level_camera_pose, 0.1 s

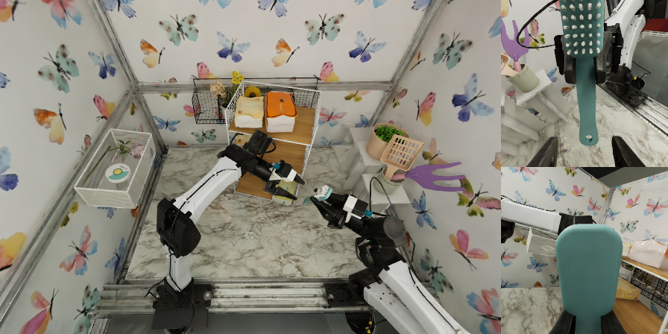R 187 521 318, -84 -30 45, 53 -29 79, 20. L 140 553 362, 86 29 -41, -50 34 -80, 48. Camera 896, 0 77 63, 100 1 0
R547630329416470545553471579020 L535638340586529459450534420048

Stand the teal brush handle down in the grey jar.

R552629335422471556562477575013 L528639344585529456448529420049
